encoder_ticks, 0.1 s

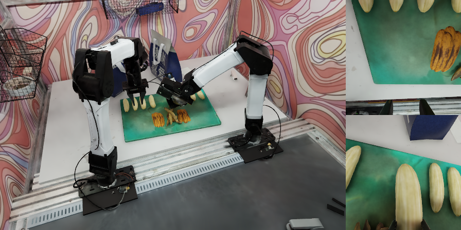R joints 60 98 56 -24 47 42, 286 -60 82, 77 -13 -62, 2 -97 23, 24. L joints -34 104 92 -83 2 -29, 256 124 133, -12 1 -99, -8 -100 0, 30. Camera -475 210 709, 70 -23 -67, -32 -95 -1
2731,3167,2686,1774,2586,2523,24,1663,3234,3094,1099,2076,1717,30

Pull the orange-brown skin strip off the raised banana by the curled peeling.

2690,3213,2775,1718,2490,2555,23,1728,3160,3045,1115,2057,1779,31
